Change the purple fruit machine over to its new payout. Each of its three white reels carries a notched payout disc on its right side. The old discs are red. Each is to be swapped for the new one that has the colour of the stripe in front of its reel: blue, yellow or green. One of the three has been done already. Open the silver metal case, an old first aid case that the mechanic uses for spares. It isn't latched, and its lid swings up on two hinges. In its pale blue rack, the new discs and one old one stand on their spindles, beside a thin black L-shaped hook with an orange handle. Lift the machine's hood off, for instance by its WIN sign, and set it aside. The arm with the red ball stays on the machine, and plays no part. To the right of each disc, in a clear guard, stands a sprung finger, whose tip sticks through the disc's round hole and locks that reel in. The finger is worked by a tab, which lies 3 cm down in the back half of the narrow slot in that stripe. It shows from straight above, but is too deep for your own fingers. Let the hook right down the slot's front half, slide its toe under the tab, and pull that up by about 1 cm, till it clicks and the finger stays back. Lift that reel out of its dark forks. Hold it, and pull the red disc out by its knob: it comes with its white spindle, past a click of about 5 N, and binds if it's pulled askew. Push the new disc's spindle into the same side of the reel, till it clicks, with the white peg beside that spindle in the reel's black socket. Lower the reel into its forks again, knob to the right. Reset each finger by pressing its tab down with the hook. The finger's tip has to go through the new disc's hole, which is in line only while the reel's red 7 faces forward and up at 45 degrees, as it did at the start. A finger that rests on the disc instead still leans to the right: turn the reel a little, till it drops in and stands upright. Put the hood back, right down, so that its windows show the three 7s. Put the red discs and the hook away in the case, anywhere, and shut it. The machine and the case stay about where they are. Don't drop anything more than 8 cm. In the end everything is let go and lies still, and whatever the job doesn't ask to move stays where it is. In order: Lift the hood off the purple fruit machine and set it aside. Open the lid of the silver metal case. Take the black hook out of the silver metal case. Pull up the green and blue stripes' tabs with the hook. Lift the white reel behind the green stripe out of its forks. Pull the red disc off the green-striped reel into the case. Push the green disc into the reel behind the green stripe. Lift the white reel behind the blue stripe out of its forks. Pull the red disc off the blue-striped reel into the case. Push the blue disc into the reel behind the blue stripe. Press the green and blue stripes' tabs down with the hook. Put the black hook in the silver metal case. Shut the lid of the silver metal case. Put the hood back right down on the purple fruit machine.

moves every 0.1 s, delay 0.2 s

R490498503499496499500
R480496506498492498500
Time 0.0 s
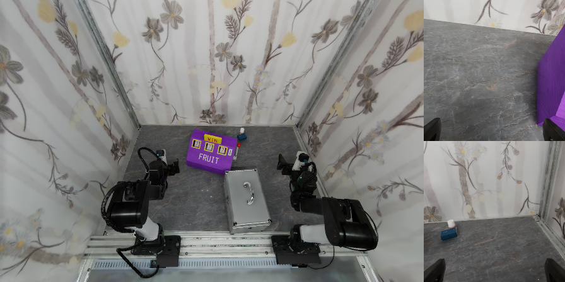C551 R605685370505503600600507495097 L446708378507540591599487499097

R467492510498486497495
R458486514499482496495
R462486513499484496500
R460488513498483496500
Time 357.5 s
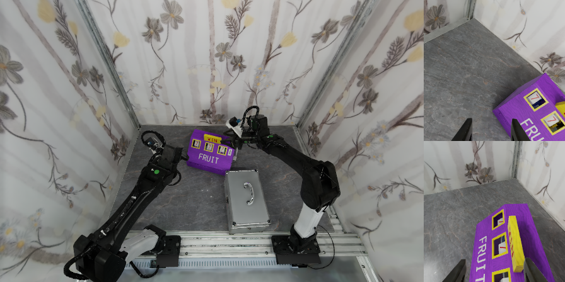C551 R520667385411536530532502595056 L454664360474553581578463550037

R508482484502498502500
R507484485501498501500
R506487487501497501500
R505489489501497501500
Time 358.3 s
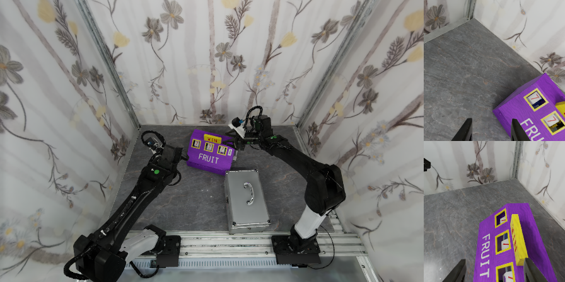C551 R522665382411536529532502595056 L454664360474553581578463550037

R501491495
R501498498
R500503500
R500504500
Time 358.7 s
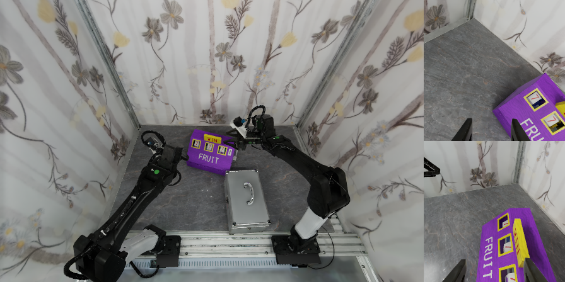C551 R522661380410533529530500595056 L454664360474553581578463550037

R500503500
R500502501
hold
hold
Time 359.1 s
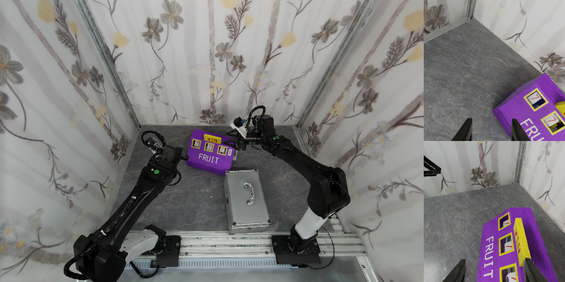C551 R522662380410533528530501595056 L454664360474553581578463550037

R499503501498504499500
R499506501497508499500
R498510502495515498495
R498510503494521499495
R496505504494525499491
R497502507495528500494
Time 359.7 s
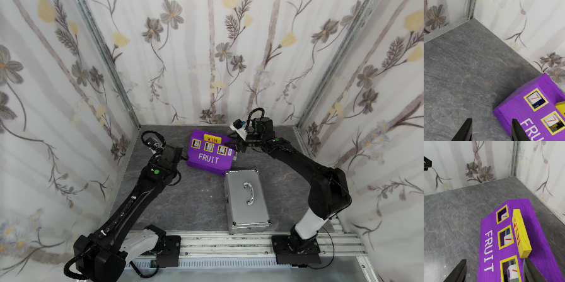C551 R523667379414539534539505592052 L454664360474553581578463550037

R500501511495530500491
R501503512495531500493
R502505512494532500490
R503506511494532500494
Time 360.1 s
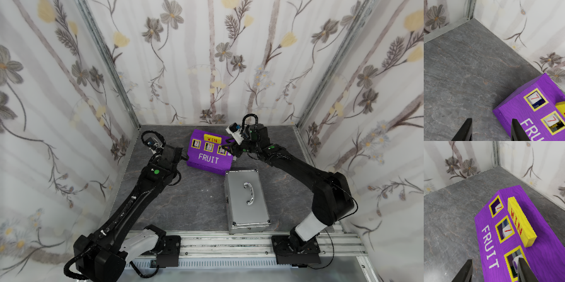C551 R521671378424544547556510582042 L454664360474553581578463550037

R504505510495532500491
R505506510494533500494
R506509509493533500491
R506512509493533499494
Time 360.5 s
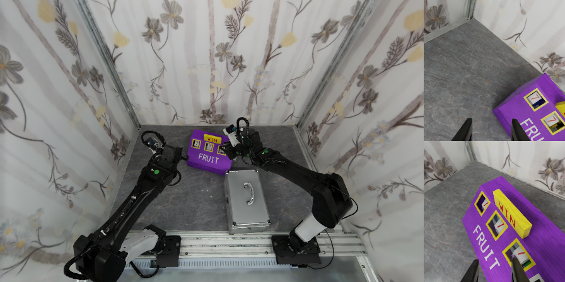C551 R519674378439550561575513565030 L454664360474553581578463550037

R505512510493533499491
R504513511493533499494
R505514509492533499490
R506515508492533498493
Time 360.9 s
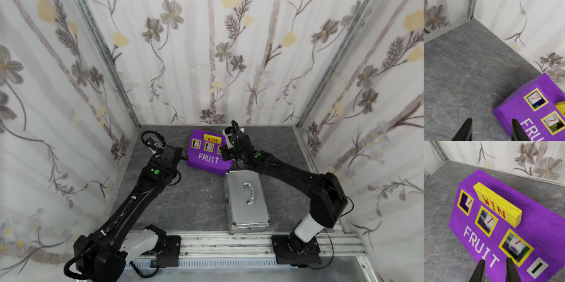C551 R519678377457556571589515542019 L454664360474553581578463550037

R507516507493533498493
R507517505493533497500
R508519505493531497500
R509520505493530496500
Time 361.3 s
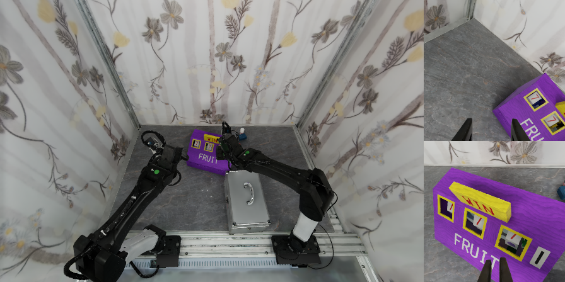C551 R518682379480564574598516512007 L454664360474553581578463550037

R511520507495524496495
R511518508497518496495
R510516507499513496500
R507509507501510497500
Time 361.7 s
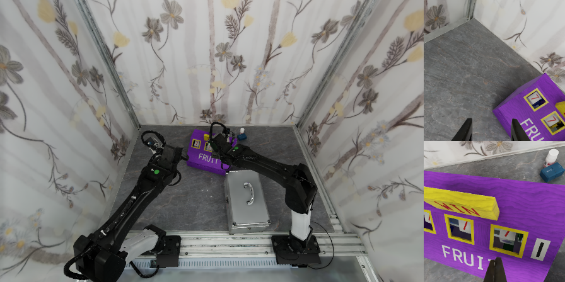C551 R518687380496570571598515490000 L454664360474553581578463550037

R505506509502508498500
R504505510503506498500
R504506511503505498500
R503507513503505498500
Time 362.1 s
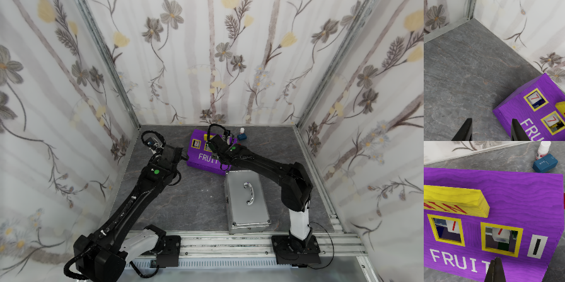C551 R519690380500571570598514486000 L454664360474553581578463550037

R504508514503505498500
R502506513504504498500
R501503511504504499500
R500500509504504499500
